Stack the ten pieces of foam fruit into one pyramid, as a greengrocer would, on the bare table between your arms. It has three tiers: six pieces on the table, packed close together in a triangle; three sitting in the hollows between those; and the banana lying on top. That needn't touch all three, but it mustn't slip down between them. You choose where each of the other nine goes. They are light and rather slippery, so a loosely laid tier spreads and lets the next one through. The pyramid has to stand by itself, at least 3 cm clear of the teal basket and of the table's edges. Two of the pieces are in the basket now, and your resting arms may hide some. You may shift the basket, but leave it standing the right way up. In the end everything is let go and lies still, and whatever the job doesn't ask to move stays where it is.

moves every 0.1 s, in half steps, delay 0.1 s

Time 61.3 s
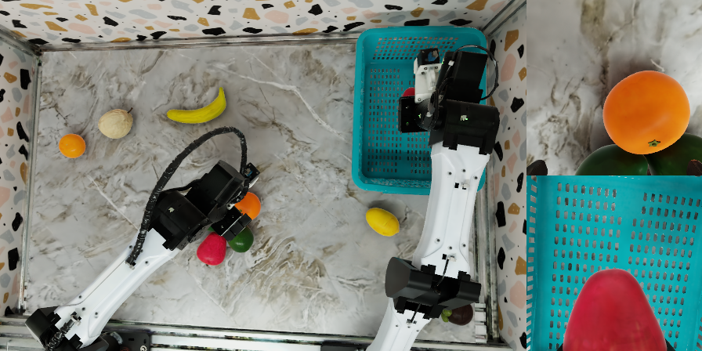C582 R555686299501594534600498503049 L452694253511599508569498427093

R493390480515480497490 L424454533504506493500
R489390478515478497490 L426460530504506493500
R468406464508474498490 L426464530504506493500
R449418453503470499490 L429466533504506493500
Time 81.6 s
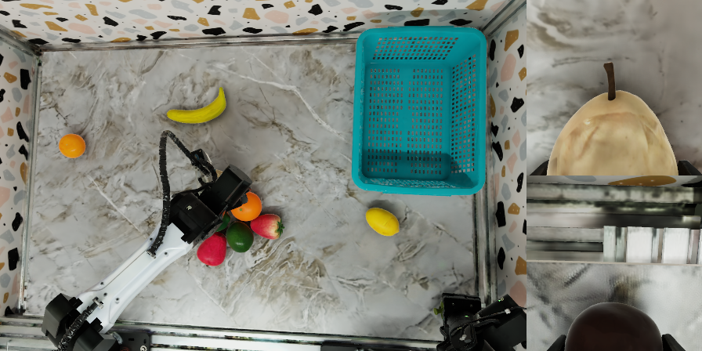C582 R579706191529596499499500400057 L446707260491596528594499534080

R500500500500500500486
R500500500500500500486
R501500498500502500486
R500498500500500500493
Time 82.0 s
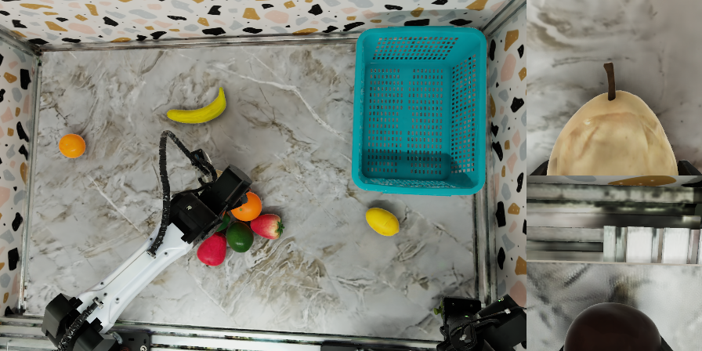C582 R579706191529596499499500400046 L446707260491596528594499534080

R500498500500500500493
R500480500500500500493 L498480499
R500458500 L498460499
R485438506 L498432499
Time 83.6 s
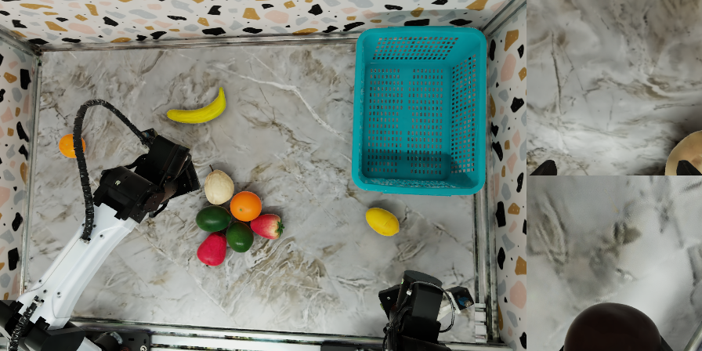C582 R545692201522597509539500408046 L421693266488598517595506530080

R432472524506470494490 L424466526504512493500
R432472526505470496490 L425466527507512492500
R432474526503472495490 L425466527506512494500
R434476527503474495490 L425468527506512494500
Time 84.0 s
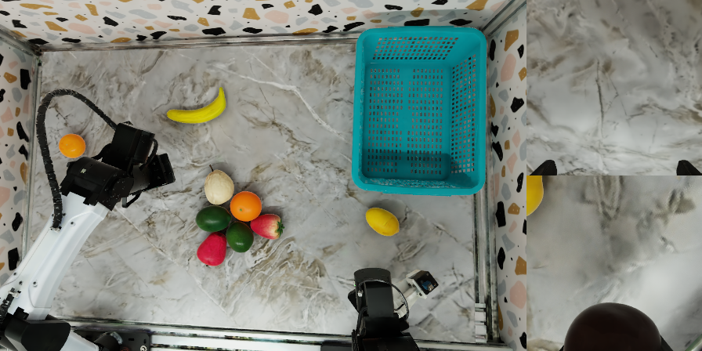C582 R532691205519597515558501419046 L407694270489598514596506528080

R432476528503474495490 L424466529506512494500
R433476529505478496490 L424466529507512492500
R432474531505480496490 L425468531508512493500
R431476533505482496490 L426468534508512493500
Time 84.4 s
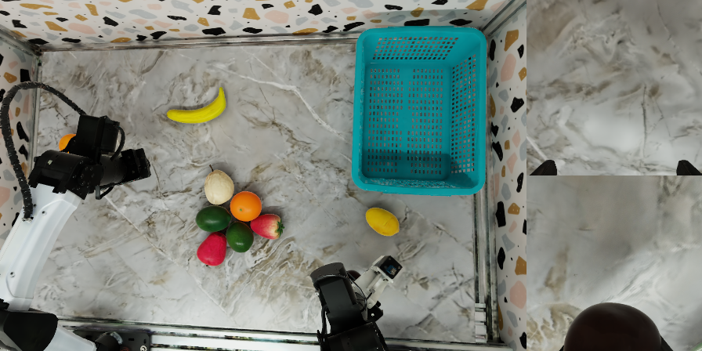C582 R519689209516597517572500431046 L393694273491599511596506526080

R429476533507482495490 L427468537508514493500
R428476535507486495490 L427470540507514495500
R427476537509488496490 L426480534505514496500
R427474540508492498490 L425494527502514497500
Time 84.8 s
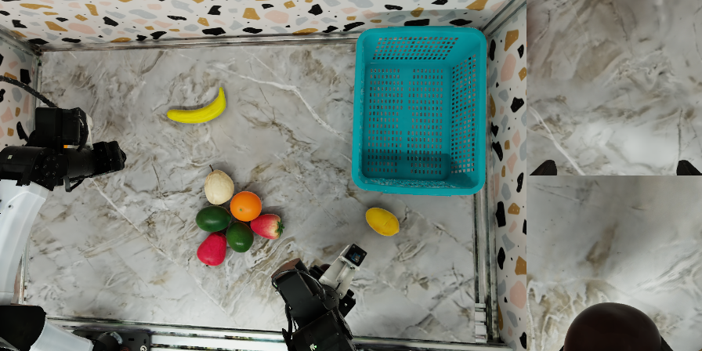C582 R506688212515597518581499441046 L380691278494599514597503523080

R428476538508492498490 L426500522499514497500
R427476537508494498490 L424496526500514496500
R428476535508496498490 L423490530502516497500
R428476535508498498490 L424490529502516497500
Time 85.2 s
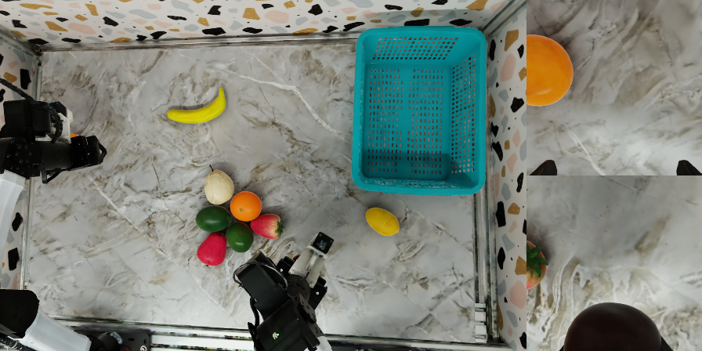C582 R493686217513597520585499447046 L367692282496599513598502520080

R429476533507500495490 L425490524502516497500
R430478532506502494490 L435492518500516496500
R431478530506502494490 L443492516500514496500
R434478527506504494490 L456492512500514496500
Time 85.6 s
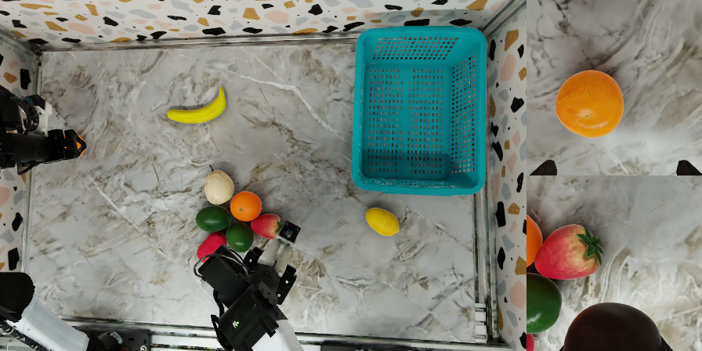C582 R479685223511597522587501450046 L354693286497599514599501516080

R435478526506504494490 L467490509502512497500
R435478526504506493490 L484490505502510497500
R435480526504506493490 L494490503501508498500
R463482516505506491490 L500488504503506499500
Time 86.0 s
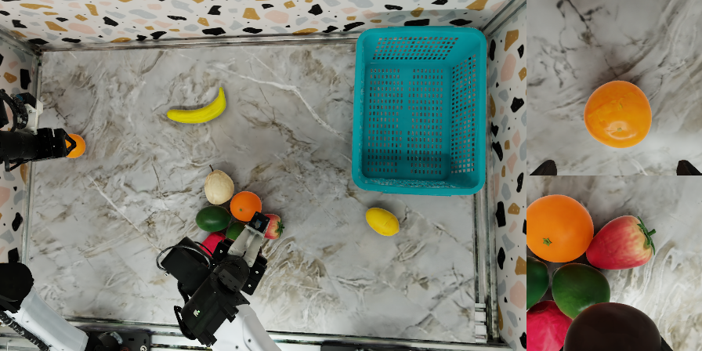C582 R465683227510597523587502451046 L349693287498599513599500513080

R472484514505506491490 L500488504
R478482511503506490490 L500490504
R468482516503506490490 L500490504
R481486510505504491490 L500490504
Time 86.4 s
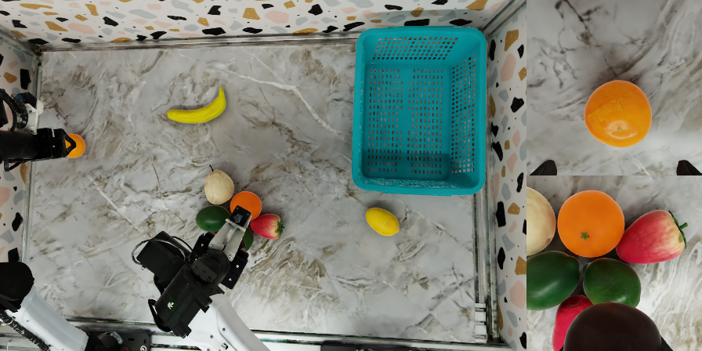C582 R457682230511597523586503449046 L349693287499599513599500511080

R490488506503504490490 L500490504
R496488503503504490490 L498490503
R490486510504504493490 L498492503
R489488508504504493490 L499492502
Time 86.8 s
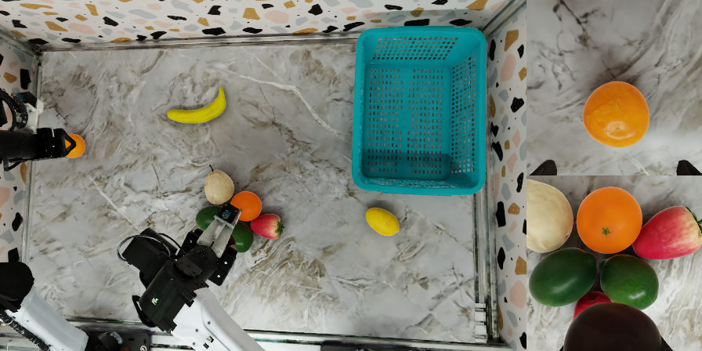C582 R453682232511597523586502449046 L349693288499599514599499510080

R493490505502504492490 L497494501
R495490504503504490490
R495490504505504491490
R495490504505504491490
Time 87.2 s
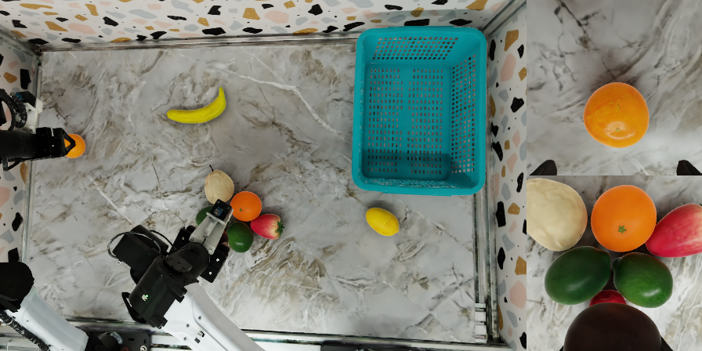C582 R449681233511597523585502448046 L349692288499599514599499510080

R501490503504502493490
R505490503504502493490
R511490501504502493490
R511490501504502493490
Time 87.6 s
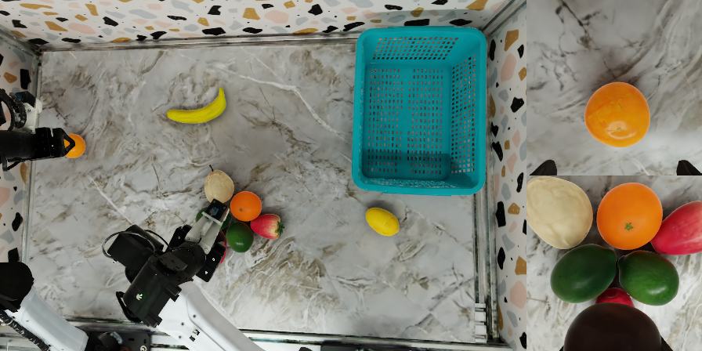C582 R448681233512597523585502448046 L349692288499599514599499510080

R511490501504502493490
R511490501504502493490
R508492502504502493490
R504496500
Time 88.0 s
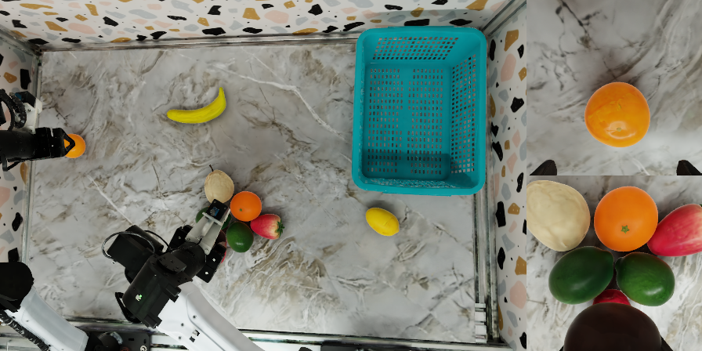C582 R449680233513596524585501447046 L349692288499599514599499510080

hold
hold
hold
hold
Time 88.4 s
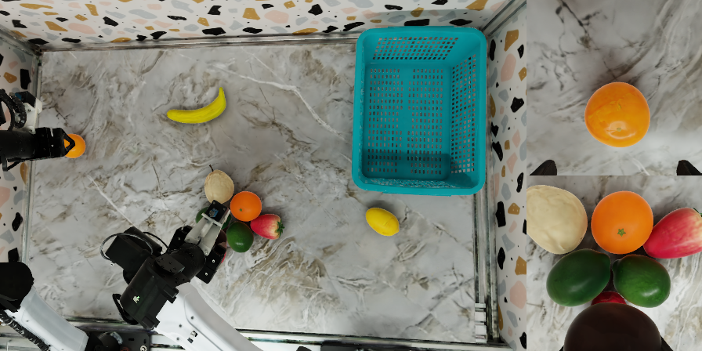C582 R449680233516596525585500447046 L349692288499599514599499510080

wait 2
R498522499 L501524503
R498540495 L500544504
R498548492 L500552504
R496544495 L499550506
R492530502503500506490 L498542512504502500500
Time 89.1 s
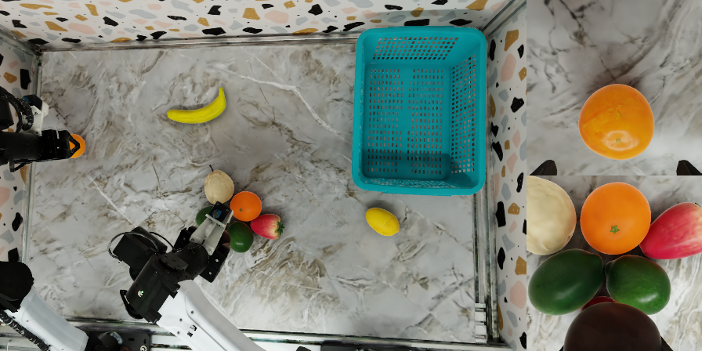C582 R450686232518596523585497447046 L349697287499599512599499510080

R494524506503500506490 L498540512
R497520505503500506490 L499538511
R497512505503500506490 L501536507
R500512504 L500538504
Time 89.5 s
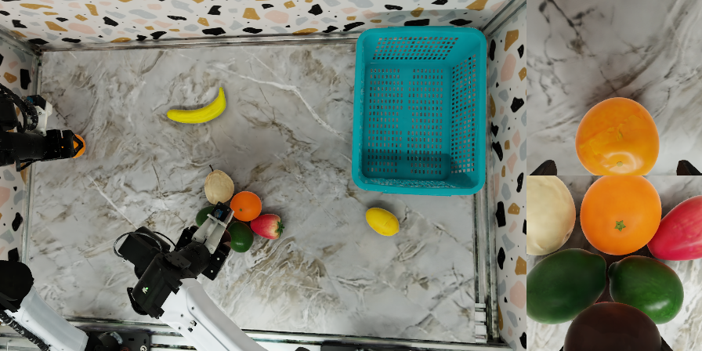C582 R449691232517596524585498447046 L348700289499599515599499510080

R501508507 L501540503
R502510505 L501542503
R502510505 L502546501
R503508504 L503548499
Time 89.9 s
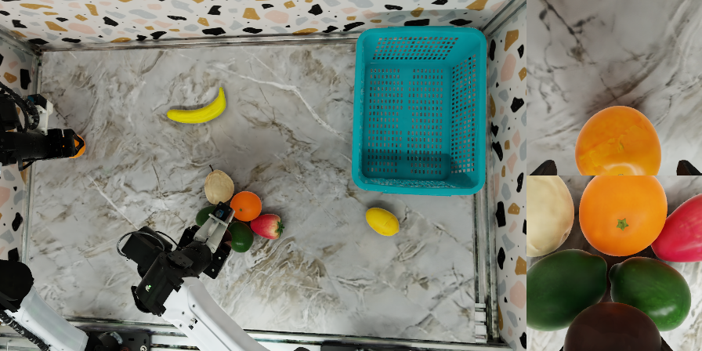C582 R449693233517596524585498447046 L348701290499599516599500510080

R503504502 L502544497
R504502500 L502540497
R504500500 L503540495494502499500
R504498500 L503542495494502499500
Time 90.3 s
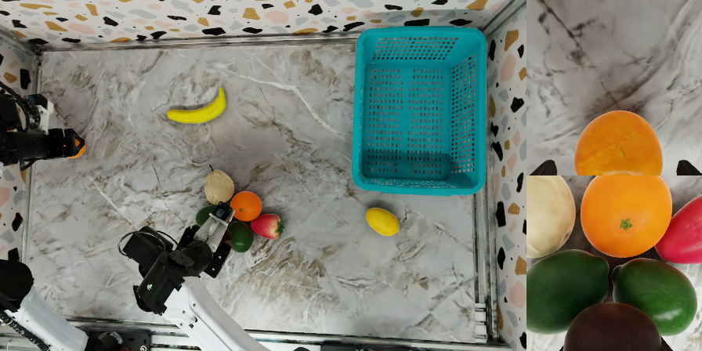C582 R449694233516595525585499447046 L348702290498599517600500510080

R504498500 L504542493494502499500
R503496499 L503538495494502499500
R503492499 L502528497
R503488499 L503514499
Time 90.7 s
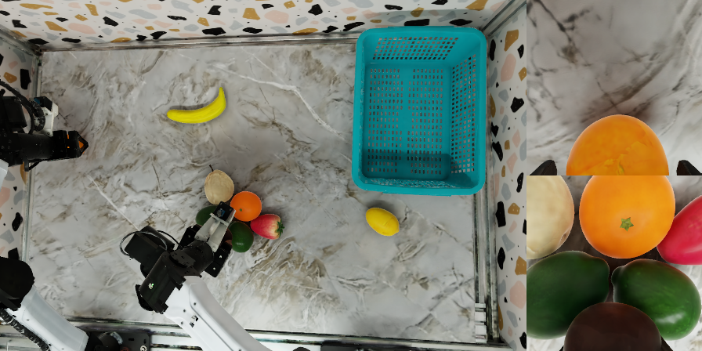C582 R449696233516595525585499447046 L348706289499599515600500509080

R500488500
R500488500
R498492499 L502496501
R498496499
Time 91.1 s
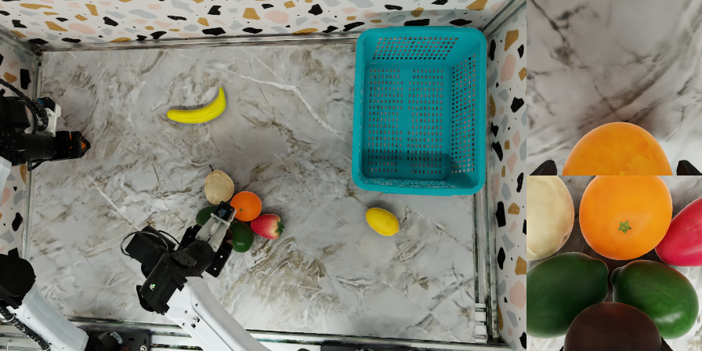C582 R449694233516595525585500447046 L348708289499599514600500509080

hold
hold
hold
hold
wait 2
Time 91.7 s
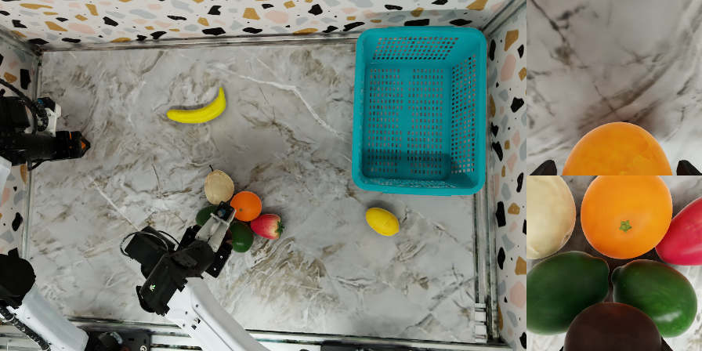C582 R449694233515596525585501447046 L348708289499599514600500509080

R500500500500500500519 L500496500500500500493
R500500500500500500519 L498496499500500500493
R500500500500500500513 L500496500500500500486
L500496500500500500486
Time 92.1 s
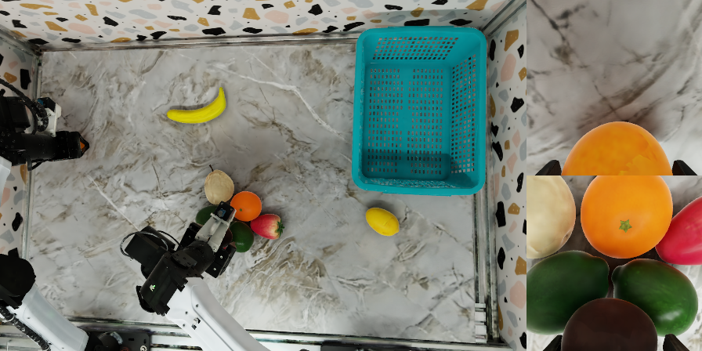C582 R449694233515596525585501447064 L348708289499599514600500509072

L500496500500500500486
L499496502501500498486
L499496502501500498486
L501498503502500501486
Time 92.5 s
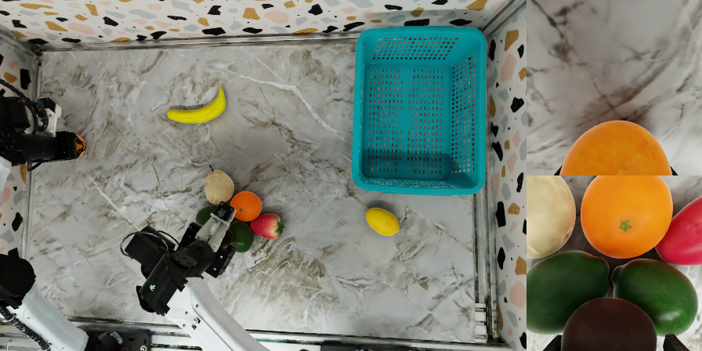C582 R449694233515596525585501447064 L349708289500599514600499509052

L499500502500500500486
L499500502500500500493
L497500501500500500493
R500478500 L499482497500500500493
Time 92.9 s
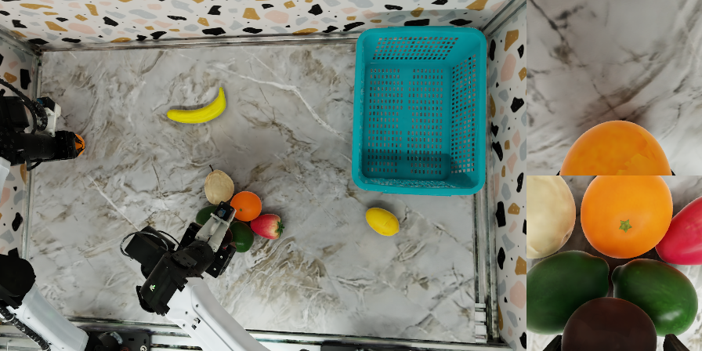C582 R449694233515596525585501447064 L349707289500599514600499509051

R501458498 L500464491
R518438501 L514444483
R534428501 L527428476
R563440498493486501510 L548422467
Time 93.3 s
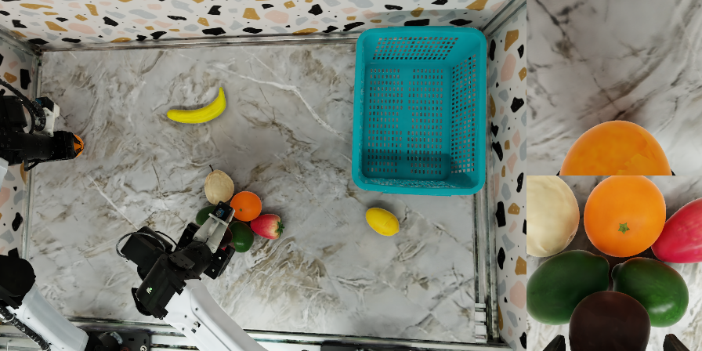C582 R450689233515596525585501447064 L349705288500599512600499509051

R577456497487472499510 L564418463504504500490
R587484492482458499506 L579432457504506500490
R586500491479452500500 L582450456503506502490
R576510492481446505500 L579466457502506501490
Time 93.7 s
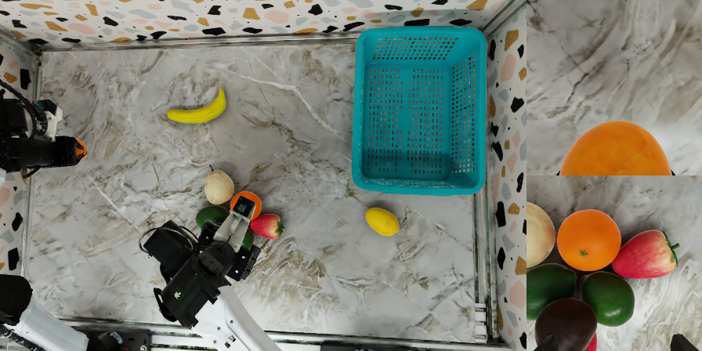C582 R464681233512597521590499456073 L359696283501599513600498504051

R567508499485444510500 L575470464504506500490
R564508501488444514500 L573470468506506501490
R561508502491442516500 L573468468508506502490
R560508504495442518500 L575466469509506500490
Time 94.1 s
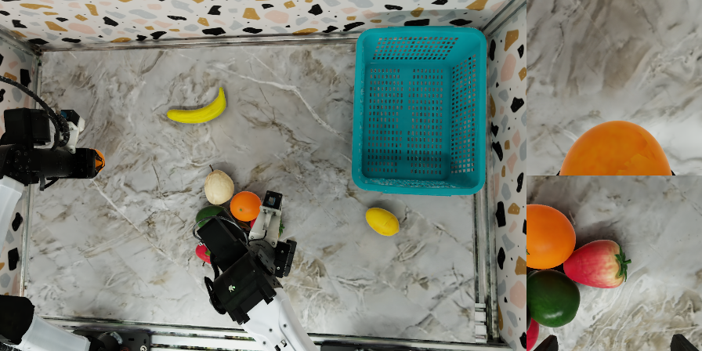C582 R478681232506599514596498473073 L370695277502599510600498498051

R560508504497444517500 L575466469509508500490
R562508505499444518500 L573468468508508502490
R561508506502444517500 L571472467508508502490
R562508505505446519500 L571474464508508502490
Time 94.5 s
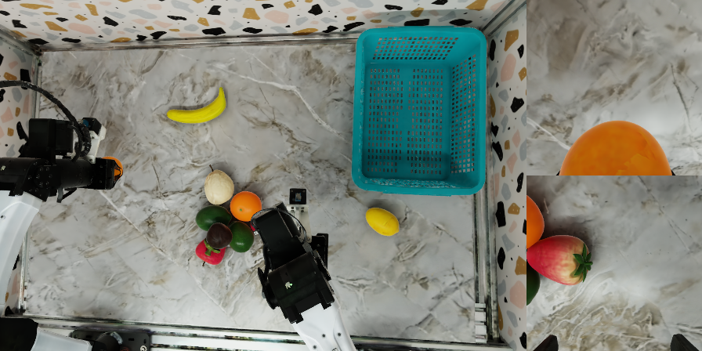C582 R494682231495599510600505497073 L385691271504599511599497489051

R561508506507446520500 L571474464506508501490
R561506506510448519500 L570472466508508502490
R560506508514448519500 L571474464506510501490
R561508506517448519500 L568476460506510501490
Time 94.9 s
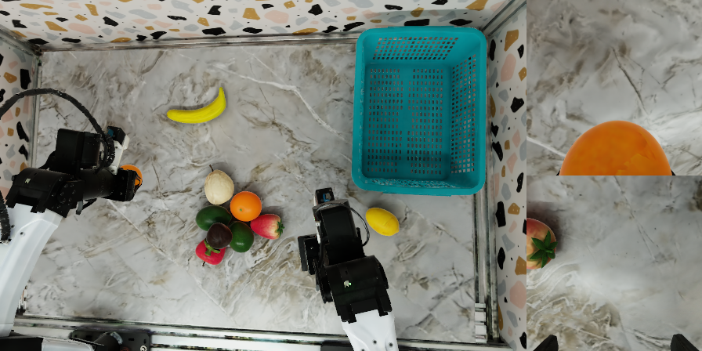C582 R508682231485598511598513516073 L398689265505599511598497480051

R562506505519448520500 L568476460506510501490
R562504507522450517500 L567476458505510503490
R561504509525450516500 L569476458503510502490
R560506508528452516500 L567476458503512502490
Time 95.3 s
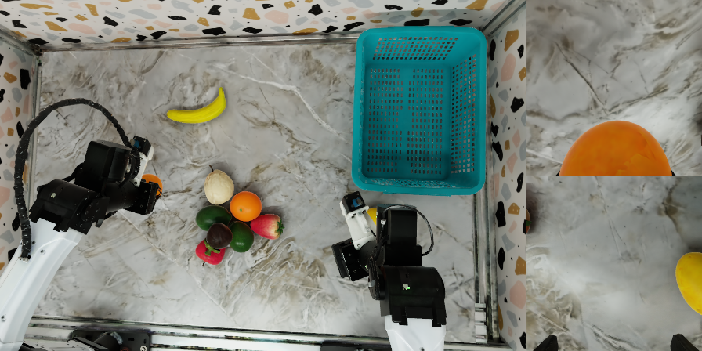C582 R522682231477596515593518533073 L411687260506599512596497471051

R561506509531452515500 L564476456503510502490
R561508509533452514500 L565472458503510502490
R563508510536452513500 L566468459506510501490
R560520511538452510500 L567466462506510501490
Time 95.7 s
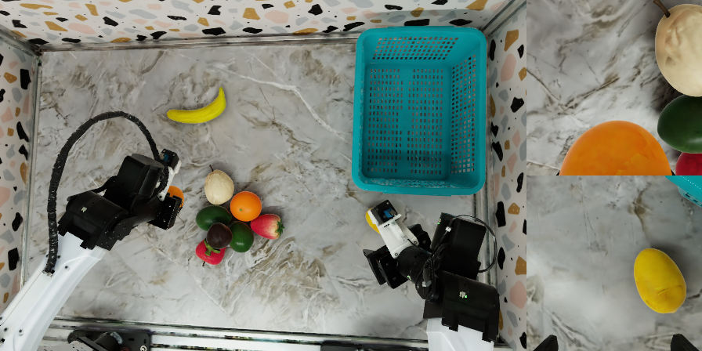C582 R536682231470592523585515550073 L424687253507599510592497461051

R558530512536454509500 L568466465507510499490
R530530512527462508500 L542472478504504500490
R517538514526462507500 L537478479504504500490
R508542514526464507500 L532484479503502502490
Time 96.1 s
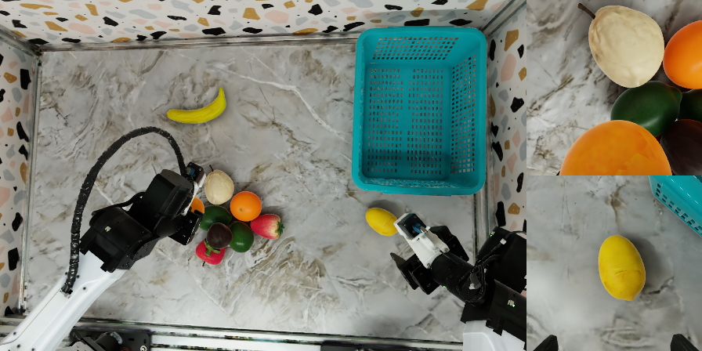C582 R548684231465588532576507564073 L435683247509599511588497453051

R508548511523466508500 L534486480503504504490
R506540510518476508500 L528490483
R496526511514482508500 L523496488
R489514512509488509500 L515504490500498504490
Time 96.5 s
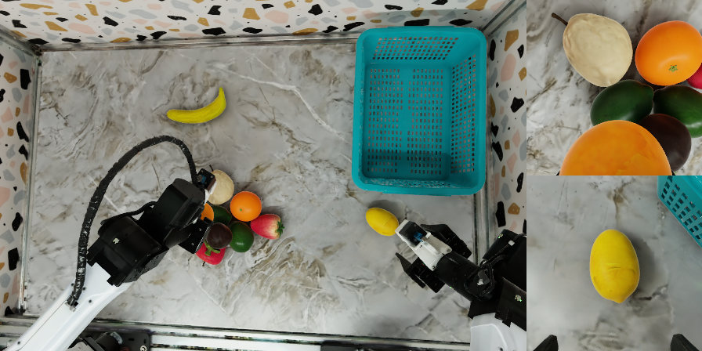C582 R550689231461585535567500574073 L441680244510599512586497449051

R486514508503492511500 L515504490500498504490
R487514507500496512500 L517502491500500504490
R487514507500498512500 L517500491
R490512506500498509500 L515502494500500504490
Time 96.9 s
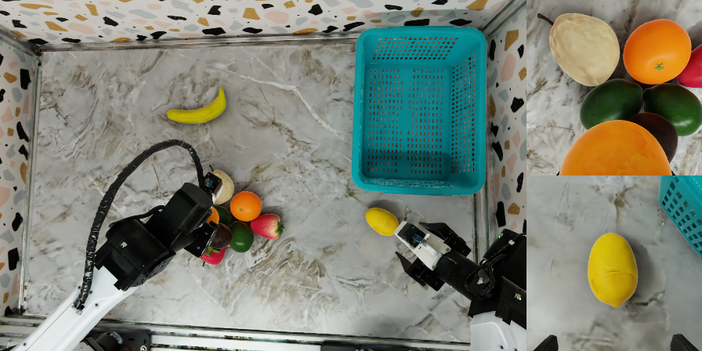C582 R550690232459584536564498577073 L444680243510599511585497448051

R492506502499500506500 L511504492
R493504501 L511504492500500504490
R496502500 L507504495
L504504497
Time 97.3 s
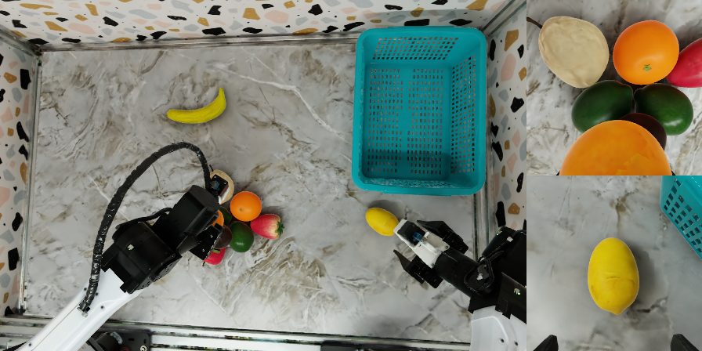C582 R549691233457583536564499577073 L446680242510599511584497446051

L500504500
L498504499
L497504501
L497504501
L499504502
hold
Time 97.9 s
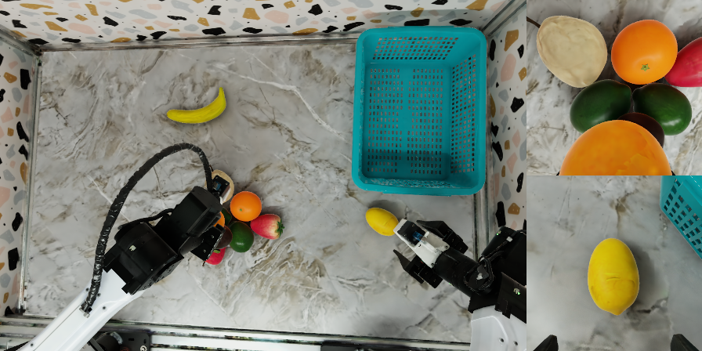C582 R549691233457583536564500577073 L447680241510599511584497447051

hold
hold
hold
hold
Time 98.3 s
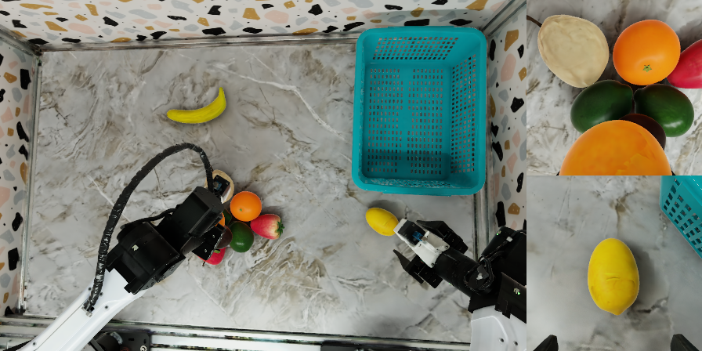C582 R549691233457583536564500577073 L447680242508599511585499447051

R488518509497494494494 L508510518
R477534521491488488494 L518522538
R468548528486486483500 L521536548
R480550528487488479500 L518544545
R494540522491494479500 L511536538
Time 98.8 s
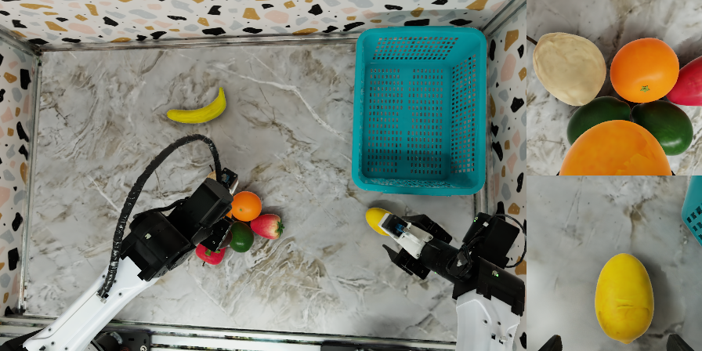C582 R543696235456585529558503581068 L450684246508599510585499448051

R504534518495498481500 L509528528
R506530515497500485500 L509522521505502496490
R505528512498502487500 L507520516505502496490
R504524509499502490500 L503526511
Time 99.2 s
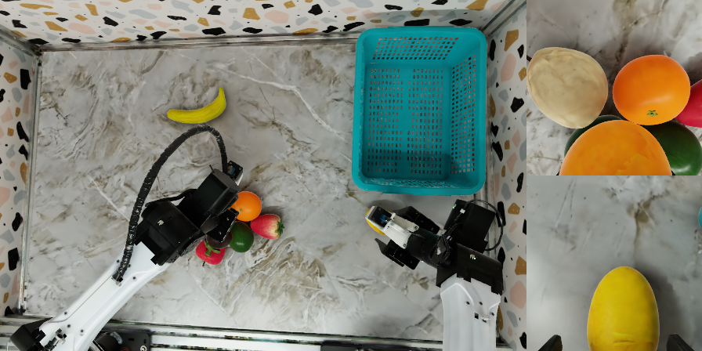C582 R541701238460588524556502583068 L451688249508599511586499448051

R507516508500502491500 L499526506
R507514508499500493500 L498528503
R507516508499500493500 L499528502
R502518508499500493500 L497532501
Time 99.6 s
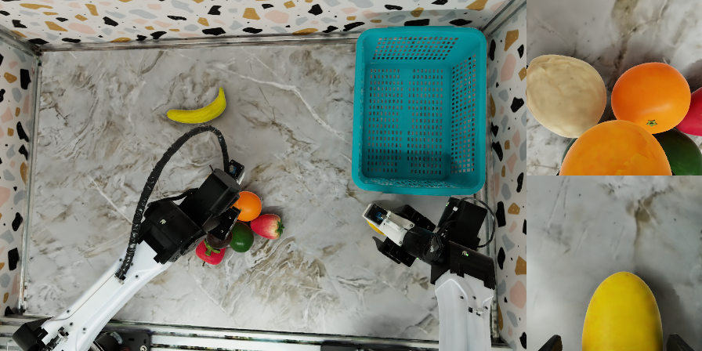C582 R540704238461589524556502583068 L452690250509599512586499448051

R502518508501500494500 L498532499
R504512505501500494500 L497526501
R509508505501500494500 L498518503
R509502505501500494500 L496514503
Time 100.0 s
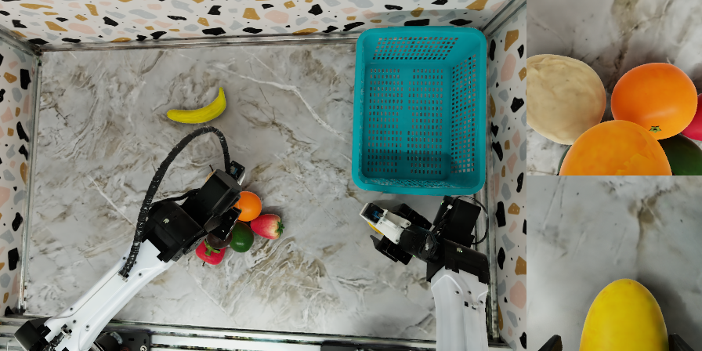C582 R539706239461589524556502583068 L452693249508599511586499448051

R509502505501500494500 L496514503
R508502502499500493500 L495514502
R508502502499500493500 L495514502
R506502501 L496512500
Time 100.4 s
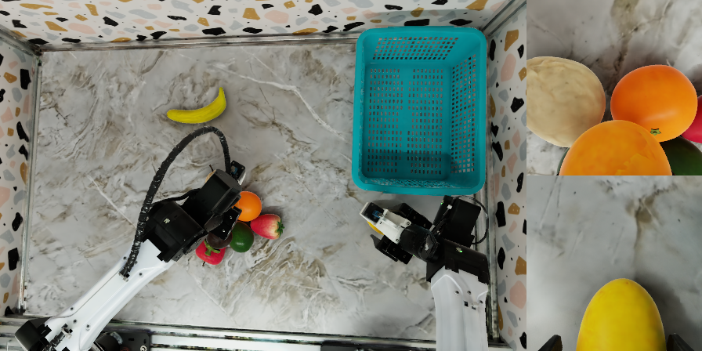C582 R540706239462589524556502583068 L452693250509599512586499448051

R505500503 L500506500
R503500502 L499504502
hold
hold
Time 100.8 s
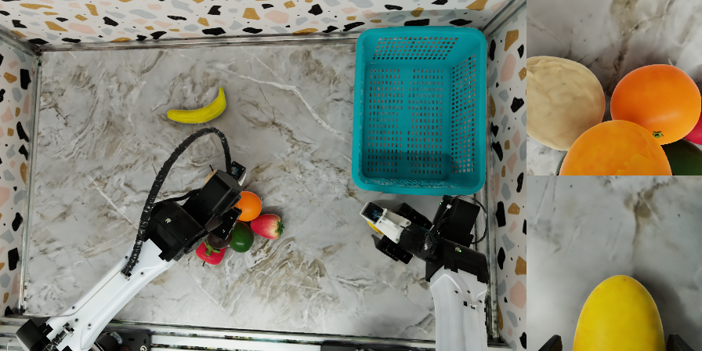C582 R540706239464590524556501583068 L452694249509599512585499448051

hold
hold
R499498502502500501493 L498500499500500500520
R501498503502500501493 L498500499500500500520
